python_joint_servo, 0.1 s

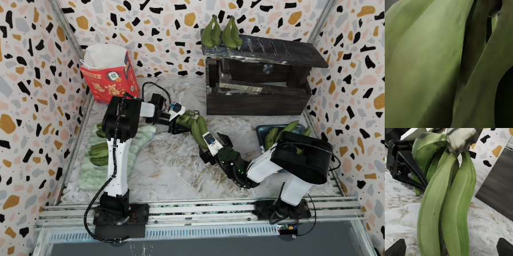R joints 58 97 19 58 34 -7, 268 -42 86, 88 38 -29, 46 -83 31, 92. L joints -14 134 81 -20 76 69, 382 43 48, -16 -96 -22, -99 15 6, 60. Camera -179 46 851, 56 -2 -83, -3 -100 0
right.servo_j([1.017, 1.701, 0.337, 1.006, 0.585, -0.123])
right.gripper.move(0.092)
left.servo_j([-0.241, 2.347, 1.422, -0.350, 1.334, 1.201])
left.gripper.move(0.060)

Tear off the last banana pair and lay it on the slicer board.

right.servo_j([1.021, 1.703, 0.343, 1.025, 0.568, -0.120])
left.gripper.move(0.054)
